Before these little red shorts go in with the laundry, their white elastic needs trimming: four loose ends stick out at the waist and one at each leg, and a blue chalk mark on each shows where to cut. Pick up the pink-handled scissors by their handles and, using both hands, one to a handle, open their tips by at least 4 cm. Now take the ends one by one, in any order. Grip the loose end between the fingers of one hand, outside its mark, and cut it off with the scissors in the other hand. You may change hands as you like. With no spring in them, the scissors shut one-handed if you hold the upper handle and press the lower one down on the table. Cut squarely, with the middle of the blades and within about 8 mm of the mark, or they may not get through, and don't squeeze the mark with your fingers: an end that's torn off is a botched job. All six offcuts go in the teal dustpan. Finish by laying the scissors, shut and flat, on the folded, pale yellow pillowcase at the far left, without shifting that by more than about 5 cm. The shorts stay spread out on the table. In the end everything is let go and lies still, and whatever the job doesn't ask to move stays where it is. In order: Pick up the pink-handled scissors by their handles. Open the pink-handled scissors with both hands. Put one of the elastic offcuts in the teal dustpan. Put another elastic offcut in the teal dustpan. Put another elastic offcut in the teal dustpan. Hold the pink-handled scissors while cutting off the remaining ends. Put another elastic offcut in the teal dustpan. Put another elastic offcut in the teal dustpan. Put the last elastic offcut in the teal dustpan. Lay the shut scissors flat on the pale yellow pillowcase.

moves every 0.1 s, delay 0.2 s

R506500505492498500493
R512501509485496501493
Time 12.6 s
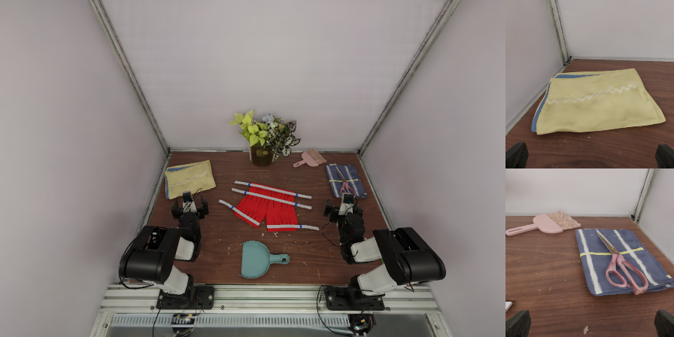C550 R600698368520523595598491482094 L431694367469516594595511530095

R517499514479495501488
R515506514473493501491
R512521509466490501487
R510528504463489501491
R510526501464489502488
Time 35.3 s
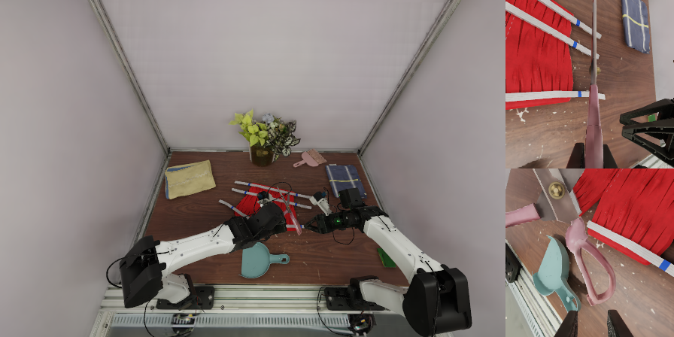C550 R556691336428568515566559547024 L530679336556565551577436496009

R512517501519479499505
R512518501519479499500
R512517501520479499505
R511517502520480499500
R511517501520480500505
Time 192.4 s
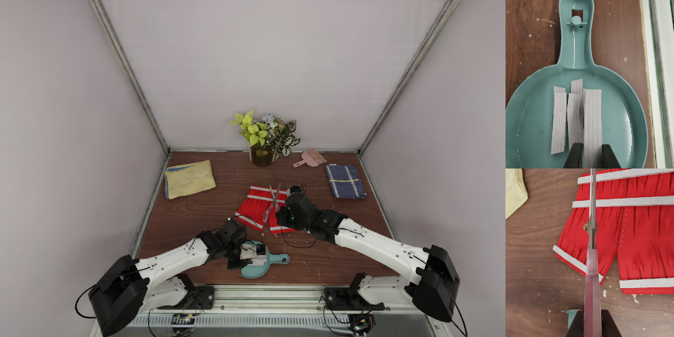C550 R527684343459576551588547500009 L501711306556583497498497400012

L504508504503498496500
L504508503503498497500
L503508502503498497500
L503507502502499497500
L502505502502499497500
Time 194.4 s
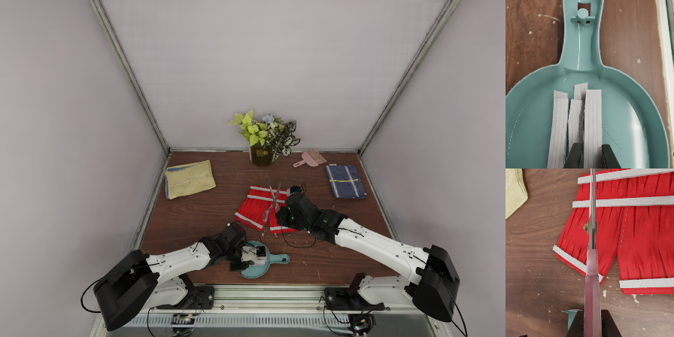C550 R527684343459576551588547500009 L502716308560580501501500400016

hold
hold
hold
R502497499498499506492 L500484501
R504493499495498512492 L500469500
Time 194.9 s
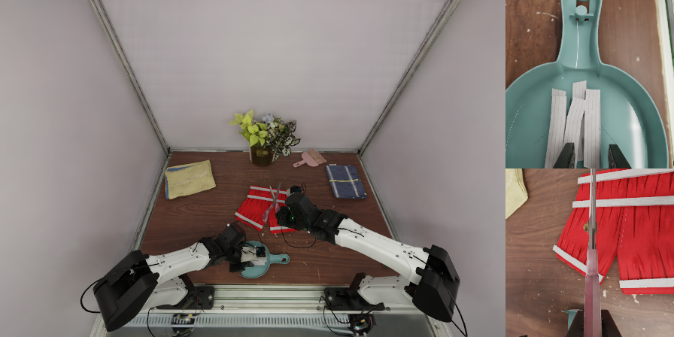C550 R527684343459576551588547500009 L502716307560580500501500400023

R504492498496498513492 L501467501
R501488497495496517492 L500466503496498499500
R497487495494494521492 L495473502491496499500
R499486495492494524492 L491478502485493496500
R498484494492493525492 L491479505482491492500
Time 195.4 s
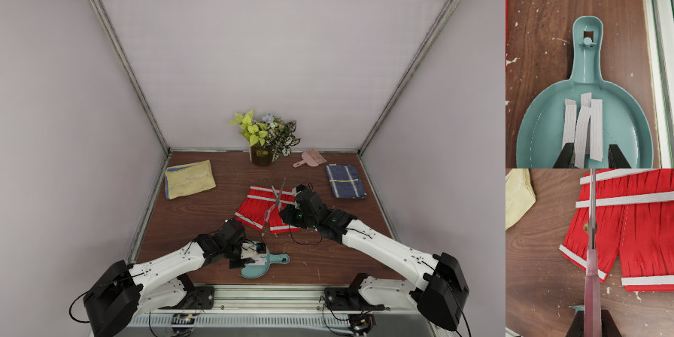C550 R530682344448572546580560497009 L502705308562579501502500400023

R495482493492492527492 L492481505479490489500
R494480492493491527492 L495480504478490487500
R494479492493491528492 L497479504478490486505
R494478491493491528492 L498478504478491485505
R494476491493490529492 L498477505478491484500
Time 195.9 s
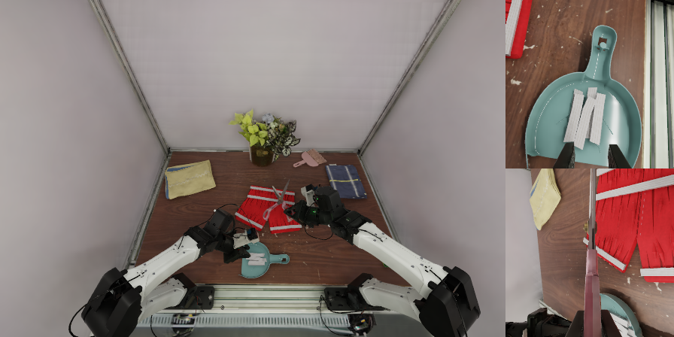C550 R534679344429559538561579491009 L497700313570571496518478404026

R495475491494490529492 L498476506478490484500
R496474491494490529492 L498476506478490484500
R497473490494490529492 L498475507478490484500
R496472490495489528492 L498475508478490484500
R495471490496489528492 L497475508478490483500
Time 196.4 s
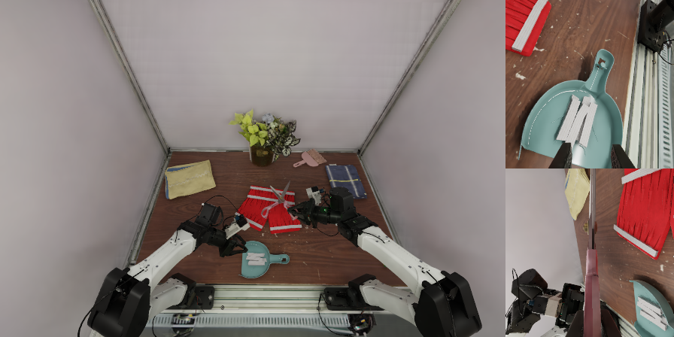C550 R536675343413537531534593483009 L495695316582557493527451417028

R479475491497490521492 L497476508479490484500
R464481493498492515492 L497477508480491485500
R461485495500494509492 L498480505483493487500
R474489498501497506492 L497479506482492487506
R490491504501500504492 L496478508481491486506
